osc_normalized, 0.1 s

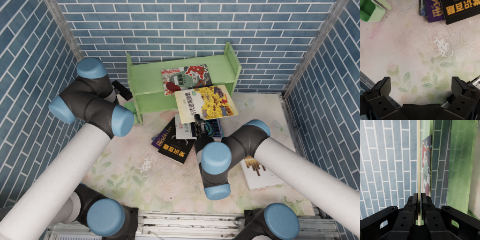R 331 -18 337, 98 18 -13, -12 -2 -99, 5. L 328 302 304, -3 0 -100, -68 -74 2, 85. Camera -113 29 1000, 55 3 -83, 2 -100 -2

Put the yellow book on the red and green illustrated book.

[0.163, 0.077, -0.011, 0.003, -0.011, -0.006, 0.99, 0.000, 0.000, 0.000, 0.000, 0.000, 0.000, -1.00]
